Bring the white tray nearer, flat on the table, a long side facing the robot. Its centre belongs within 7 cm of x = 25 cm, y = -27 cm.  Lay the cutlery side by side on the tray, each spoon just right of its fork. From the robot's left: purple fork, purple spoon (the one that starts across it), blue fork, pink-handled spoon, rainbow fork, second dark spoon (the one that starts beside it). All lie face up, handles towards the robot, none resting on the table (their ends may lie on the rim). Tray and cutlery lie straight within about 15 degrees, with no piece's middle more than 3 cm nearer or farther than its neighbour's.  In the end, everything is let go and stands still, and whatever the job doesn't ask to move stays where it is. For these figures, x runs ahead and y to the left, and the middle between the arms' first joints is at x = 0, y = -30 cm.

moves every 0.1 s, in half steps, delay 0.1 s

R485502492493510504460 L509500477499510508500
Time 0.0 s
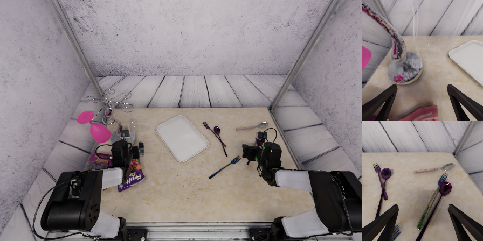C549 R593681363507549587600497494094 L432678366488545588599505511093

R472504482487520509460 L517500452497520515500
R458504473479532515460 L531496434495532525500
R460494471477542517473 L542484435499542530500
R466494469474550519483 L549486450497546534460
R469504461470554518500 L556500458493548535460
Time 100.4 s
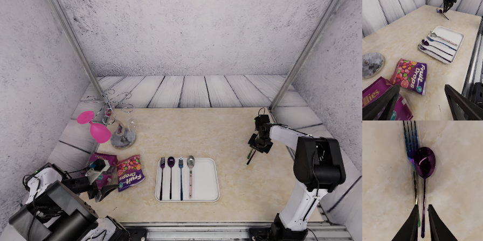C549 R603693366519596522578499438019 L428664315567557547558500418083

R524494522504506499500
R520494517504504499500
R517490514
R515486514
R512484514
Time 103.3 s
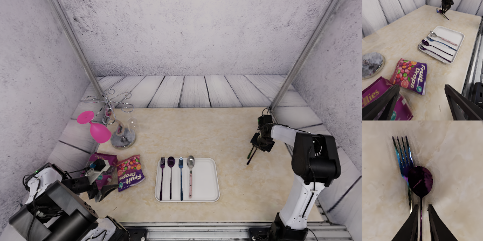C549 R610698371520595524578500437019 L428664315567557547558500418083

R498516494
R496516493
R498514491
R498508491
R499506493
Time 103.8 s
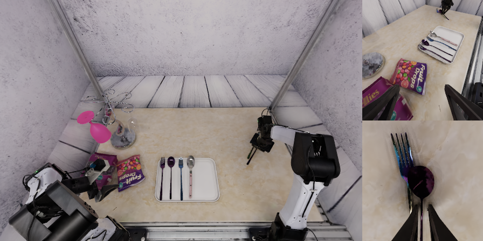C549 R609699371520595524578500437019 L428664315567557547558500418083

R499506493
R499506493
R499506493496500501481
R499506493496500501481
R498506491496500501495
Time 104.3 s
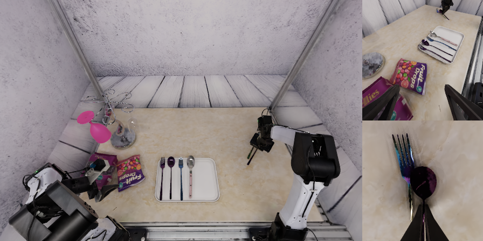C549 R609699372519595525578501437004 L428664315567557547558500418083

R499506490
R499506490
R498506491
R499486493
R499466493
R499428493
R499392496
R501394504
R503404519513500497497
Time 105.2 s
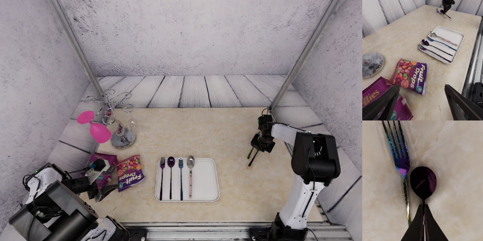C549 R609695368518597516578496437004 L428664315567557547558500418083

R503424521516500497497
R503440521515500495497
R504442526516500497497
R505442530519500497497
R503446531519500497497
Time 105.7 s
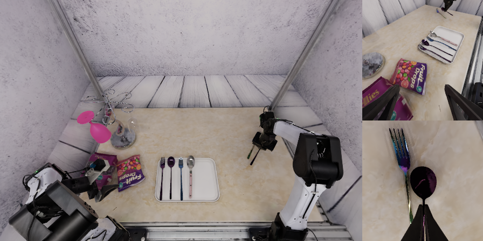C549 R609691368518597517578496437004 L428664315567557547558500418083

R502460524515500495497
R502482514509500498497
R501500504
R501506502
R501506502
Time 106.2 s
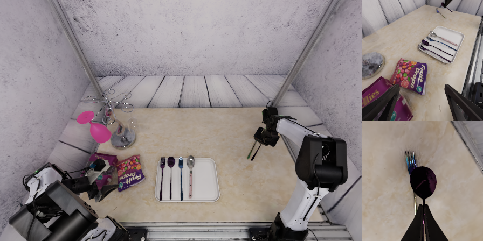C549 R609685371519595523578500437004 L428664315567557547558500418083

R500506500
R500506497
R500506497
R500508494
R500506494
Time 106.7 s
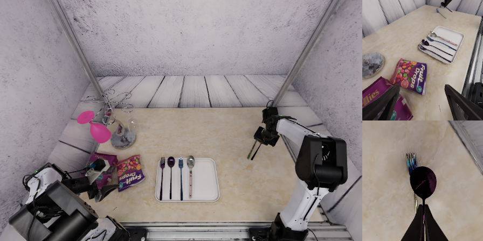C549 R610685371519595524578500437004 L428664315567557547558500418083

R500508494
R499506496
R499504496
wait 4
R473500487499494498497
R445498476499488498497
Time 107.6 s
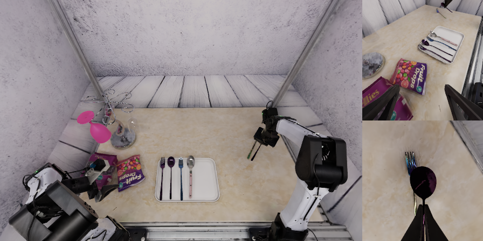C549 R609686370519595523578500437004 L428664315567557547558500418083

R436494471500484500497
R425480477504482502497
R426476479507484502497
R423478474507482502497
R438484480507488502497
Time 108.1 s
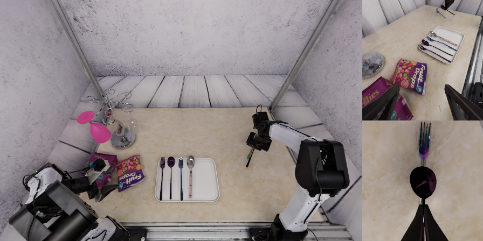C549 R596686364517596523585497447004 L428664315567557547558500418083

R441486480504488502497
R436486481507488502497
R424486473504486502497
R436486478504488502497
R438484480505490503497
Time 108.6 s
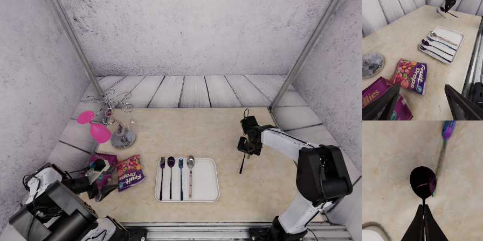C549 R580685357513596526592498461004 L428664315567557547558500418083

R438486471504490502497
R428488465504486502497
R440486475504488502497
R440486475503490503497
R438488474501490502497
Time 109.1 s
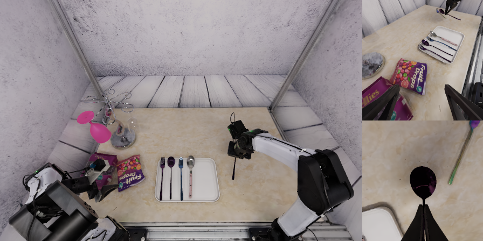C549 R568684352510596528596499471004 L428664315567557547558500418083

R428488465501488502497
R441490468501490502497
R446488467501490502497
R443488467500490500497
R432488463500488500497
